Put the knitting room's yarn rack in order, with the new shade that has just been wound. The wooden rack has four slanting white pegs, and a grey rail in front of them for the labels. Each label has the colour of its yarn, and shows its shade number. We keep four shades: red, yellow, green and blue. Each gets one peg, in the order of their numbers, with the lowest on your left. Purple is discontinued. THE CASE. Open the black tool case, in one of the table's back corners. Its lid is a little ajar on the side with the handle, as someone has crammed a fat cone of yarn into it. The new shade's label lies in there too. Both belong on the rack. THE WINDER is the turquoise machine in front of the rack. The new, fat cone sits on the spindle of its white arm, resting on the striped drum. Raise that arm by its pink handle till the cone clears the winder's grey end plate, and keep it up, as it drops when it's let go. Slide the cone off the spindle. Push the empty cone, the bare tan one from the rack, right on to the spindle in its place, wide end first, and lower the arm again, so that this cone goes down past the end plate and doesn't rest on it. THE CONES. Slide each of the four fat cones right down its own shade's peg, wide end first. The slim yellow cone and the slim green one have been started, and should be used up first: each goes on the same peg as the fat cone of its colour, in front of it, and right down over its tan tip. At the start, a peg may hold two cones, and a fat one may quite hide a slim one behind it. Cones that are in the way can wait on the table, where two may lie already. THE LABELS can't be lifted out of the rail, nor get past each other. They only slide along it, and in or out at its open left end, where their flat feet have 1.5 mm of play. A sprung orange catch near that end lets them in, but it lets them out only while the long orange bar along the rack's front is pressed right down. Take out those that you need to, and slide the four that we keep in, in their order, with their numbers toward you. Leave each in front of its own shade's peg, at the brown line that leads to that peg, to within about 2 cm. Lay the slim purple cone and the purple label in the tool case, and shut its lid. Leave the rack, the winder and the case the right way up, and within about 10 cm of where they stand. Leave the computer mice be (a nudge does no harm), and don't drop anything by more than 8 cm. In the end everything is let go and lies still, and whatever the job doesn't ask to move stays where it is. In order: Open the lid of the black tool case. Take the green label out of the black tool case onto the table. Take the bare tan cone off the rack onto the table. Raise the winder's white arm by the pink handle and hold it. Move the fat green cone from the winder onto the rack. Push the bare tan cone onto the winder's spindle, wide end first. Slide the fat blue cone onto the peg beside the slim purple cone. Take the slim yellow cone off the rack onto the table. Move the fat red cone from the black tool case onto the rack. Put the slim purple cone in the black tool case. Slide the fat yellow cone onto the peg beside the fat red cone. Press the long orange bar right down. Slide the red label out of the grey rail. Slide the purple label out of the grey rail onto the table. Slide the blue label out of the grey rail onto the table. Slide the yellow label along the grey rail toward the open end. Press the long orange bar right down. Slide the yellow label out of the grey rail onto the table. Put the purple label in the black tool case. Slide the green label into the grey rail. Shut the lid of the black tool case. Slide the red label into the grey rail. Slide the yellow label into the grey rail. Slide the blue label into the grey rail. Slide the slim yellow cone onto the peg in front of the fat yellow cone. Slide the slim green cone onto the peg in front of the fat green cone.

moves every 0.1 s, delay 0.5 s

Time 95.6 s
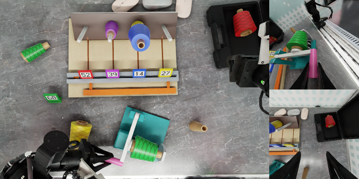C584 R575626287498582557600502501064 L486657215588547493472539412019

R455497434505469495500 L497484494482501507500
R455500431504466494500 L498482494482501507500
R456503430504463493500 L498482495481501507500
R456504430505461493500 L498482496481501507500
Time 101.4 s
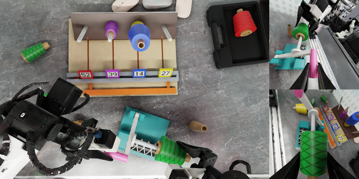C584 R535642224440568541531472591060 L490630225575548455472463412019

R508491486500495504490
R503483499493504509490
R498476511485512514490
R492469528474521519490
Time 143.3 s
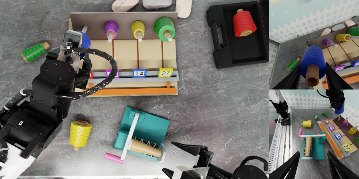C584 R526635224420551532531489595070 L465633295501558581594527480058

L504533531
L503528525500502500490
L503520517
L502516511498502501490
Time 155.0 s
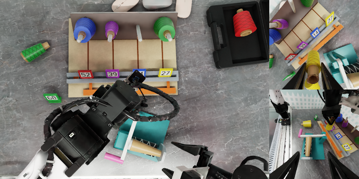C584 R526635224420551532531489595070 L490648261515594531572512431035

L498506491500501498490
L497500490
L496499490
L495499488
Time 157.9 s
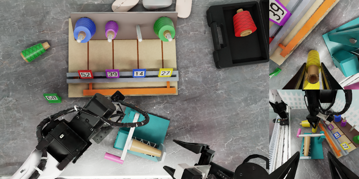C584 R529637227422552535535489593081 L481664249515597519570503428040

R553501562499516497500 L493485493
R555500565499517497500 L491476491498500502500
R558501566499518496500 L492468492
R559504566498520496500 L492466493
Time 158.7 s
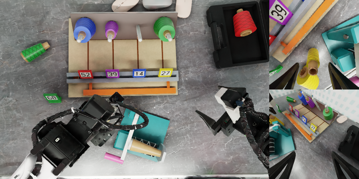C584 R562644267447564555571498570091 L480658248515597519570503428074

R562514561492525499500 L497497499
R561516559492526499500 L497497500
R557519556491526500500 L498496500
R553523552490526500500 L498497501
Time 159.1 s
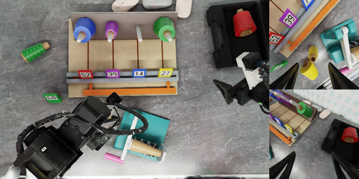C584 R580648288461569561584499555091 L480651247516597520570503428074

R539527542491523501500 L498497501
R528530533492520501500 L498499501
R514529518493513502500 L499500500
R506524512495507501500
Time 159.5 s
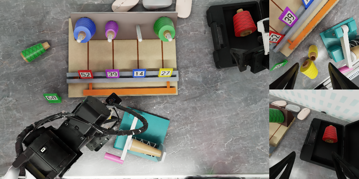C584 R597651310477573565594499535091 L479651247516597519570503428074

R500516506496503501500
R498509504
R499505503
R500505501
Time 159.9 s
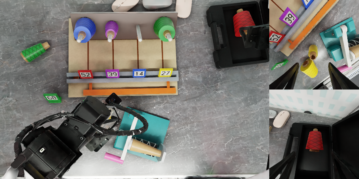C584 R607659324490576564599500516091 L479650247515597519569503428074

R500506501
R500506501
R499506501
R499506500
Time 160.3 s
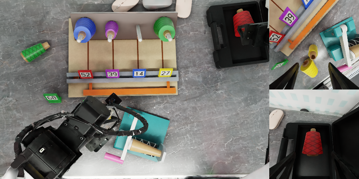C584 R607661325491577563599500515091 L479650247515597519569503428074

R499504499
hold
hold
hold
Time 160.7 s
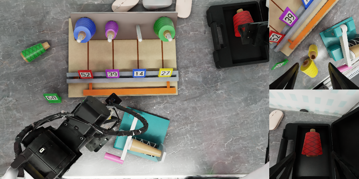C584 R607662325491578562599500514091 L479650247515597519569503428074

R500501503
R499503505501499500500
R498511511
R496518515
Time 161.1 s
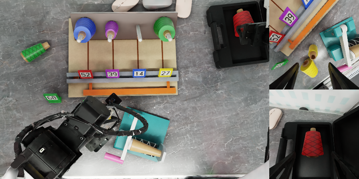C584 R607663325491579561599501513091 L479650247515597519569503428074

R496522519
R497522521
R499515518
R500508515503499499500
R501500510503499499500
R502496508504500499500
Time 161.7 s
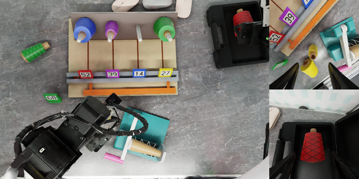C584 R606669328490580560599502514091 L479650247515597519569503428074

R501496506503500499500
R501497504
R501497504502499499460
R501497504502499499460
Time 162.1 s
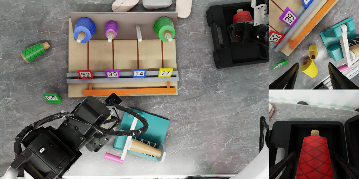C584 R605674331489580559599502515091 L479650247515597519569503428074

R501497504502499499460
R501498503502500499460
R500498503502500499460
R500498502502500500460
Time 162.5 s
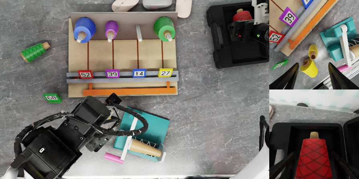C584 R605674332490580560599502514073 L479650247515597519569503428074

R499496499500500500490 L511494505500499493511
R499494496498500501490 L522488510499499486511
R498483496 L540474523499498475506
R497471496498499501490 L554464534497498466500
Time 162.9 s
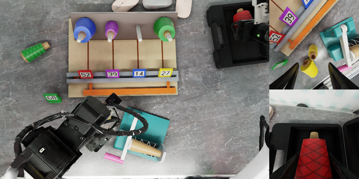C584 R605673333490579561599501514067 L479650247515597519569503428074

R495457501504496501490 L564457543497499460500
R493448503510493500490 L568454545496501457500
R474438498521485500490 L570453544497504456500
R458424495532478499490 L572450544497507456500
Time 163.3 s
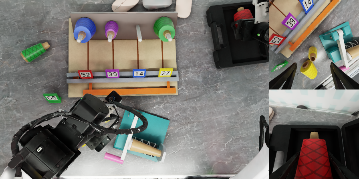C584 R605673333490579561599501515067 L483646250524595521570497429085

R437416483541470498490 L571454542499509458500
R424410481548465497490 L570458540500511460500
R417416471551462496490 L561475528500511468500
R416422463552461494490 L552488519500510475500
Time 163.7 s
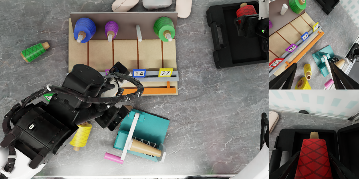C584 R604666334488576564598501518067 L499633267557579523566472431085

R420433452552460493490 L538499508499507485500
R423439444552460492490 L529503501499505492500
R428449437550461491490 L521499496500504495500
R432458431547463490490 L515496494500504496500
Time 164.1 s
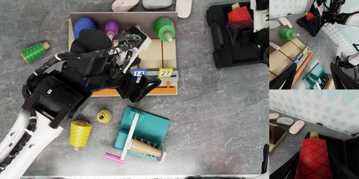C584 R584651324466552578590493543067 L517624282583553519548452427085

R442466436540469491490 L510497495500503497500
R451471444533474493490 L508499496500503497500
R466474461524483495490 L508500496499503497500
R477479472516489497490 L508500496499503498500
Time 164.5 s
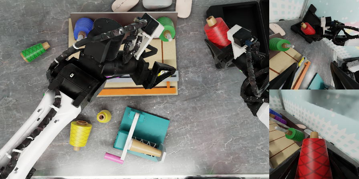C584 R564643310441525577572473564067 L524626286587546516542447426085

R488483482510494498490 L507502496
R494487488507497499490 L505502496
R497490491504498499490 L503501497
R498493492503499499490
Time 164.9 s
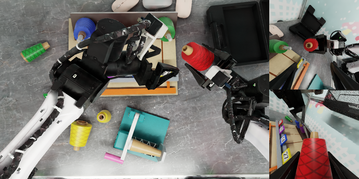C584 R545639291420505559548448570067 L526625286588544516540447425085

R498494492
R498494492
R499494494
R499497497
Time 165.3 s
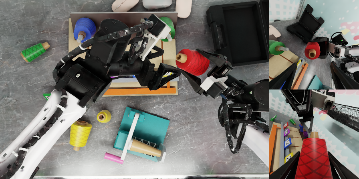C584 R543636289417501556545442568067 L527625285589543514538446425085

R500500498
R500502499
hold
hold
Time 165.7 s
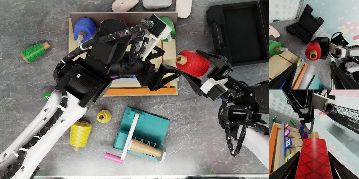C584 R542635287417501556544440567067 L528625285589543513537446425085

hold
L502501501501499500500
L506501502501498501500
L515503503501498501500
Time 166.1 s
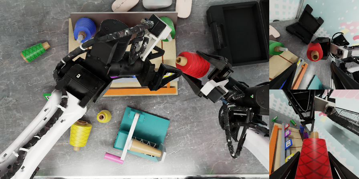C584 R542635287417501555544440567067 L528625285589543513537446425085

L523505504502497502500
L526508505501497501500
L526511505
L519509506
L512506507501498501500
L505501506
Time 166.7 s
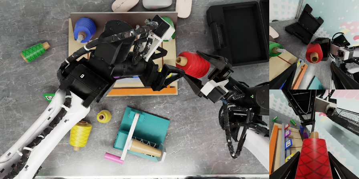C584 R542634287417501555544440567067 L532626285589543513537446424085

L501497506
L499499504
L499500503
L499500503501498501460
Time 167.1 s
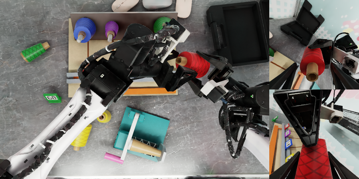C584 R542635287417501555544440567067 L539630285589544512538446425085

L499500503501498501460
L499500503500498500460
L499499502500499500460
L499499502501499500460
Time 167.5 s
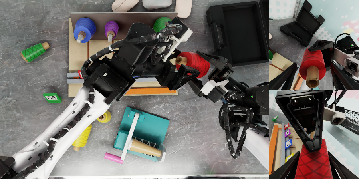C584 R542635287417501555544441567067 L540630285589544513537446424085

L499499502501499500460
hold
hold
hold
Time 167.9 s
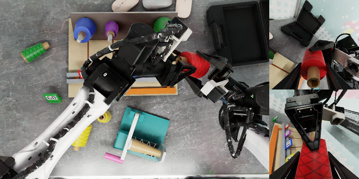C584 R542635287417501555544440567067 L540630286589544514538446425058

hold
R500500500500500500518
R500500500500500500518
R500500500500500500516
L500498498
L500498497
L500498497
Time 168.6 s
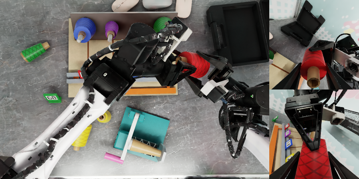C584 R542635287417501555544440567068 L540630286589544514538446425058

L500498497
L500499497
R502501497500499500500 L500499497
R504501494500498500500 L500499497
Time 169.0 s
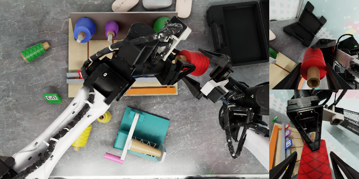C584 R542635287417501555544440567083 L540630287588545516540448425058

R512501488 L500498498
R519501481500497500500 L500498499
R526500479 L500498499
R527499479501499500500
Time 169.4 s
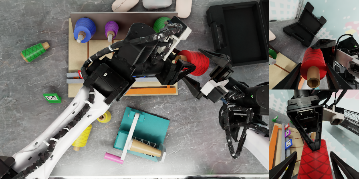C584 R542635287417501555544440567083 L540630287588544516540448425058

R521500484 L491502505503493506490
R515500489500500500500 L483506511506487512490
R508500494 L463504515513477522490
R505501495 L448495516519470530490
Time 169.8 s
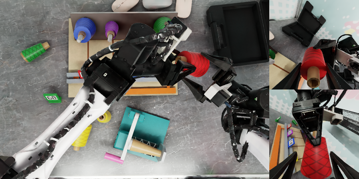C584 R547635283416501554543440568083 L540630286589544515539447425058

R504502497 L437484514525467536490
R504503498 L433477514529466540490
R504502498 L435483514529467542490
R504502498 L435492514526468543490
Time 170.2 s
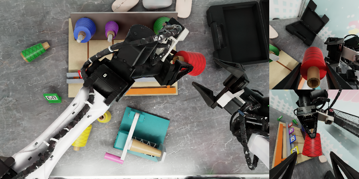C584 R552634280416501555543439567083 L537633288585549520547450427058

R503502499 L446502513521472540490
L455503512518476535490
L470502510514483525490
L483503509510489518490
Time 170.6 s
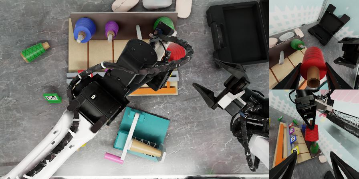C584 R552634279416500554543439567083 L522625289553562557579488440058

L490504507506493513490
L493506506503495510490
L495504505502496508490
L495502504502497507490
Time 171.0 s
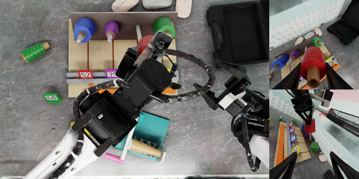C584 R553634279416501554543439567083 L512626291520562576588522458058

L496502503502497506490
L496503503502497506490
L497503502501497505490
L497503501501498504490
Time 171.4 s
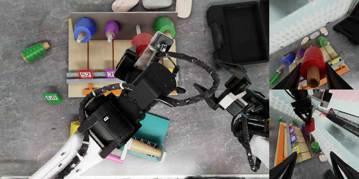C584 R553634279416501554543440567083 L511627292514561578588529462058

L498501501
hold
hold
hold
